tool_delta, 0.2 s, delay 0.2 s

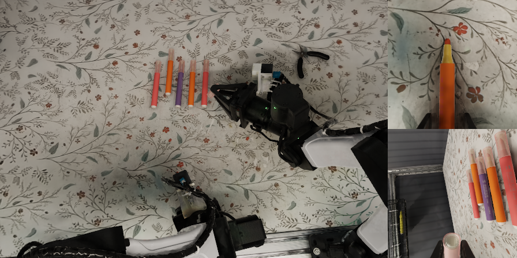R 48 744 318, -80 26 54, 19 97 -17, 14. L -10 833 74, -21 85 48, 92 0 39, 33. Camera 849, -1 96 30, 100 1 0

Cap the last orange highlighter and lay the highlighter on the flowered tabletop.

R500499500500500500486 L500500500500500500476
